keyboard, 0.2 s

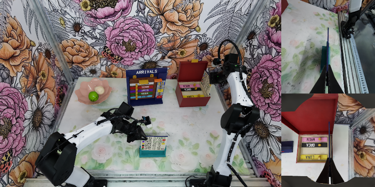R 455 671 688, -3 82 57, 100 -1 7, 3. L 35 743 338, 76 63 -14, 2 -25 -97, 3. Camera 887, 1 76 65, 100 -2 0

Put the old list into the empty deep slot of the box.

R> f1 x3 L> f1 x3
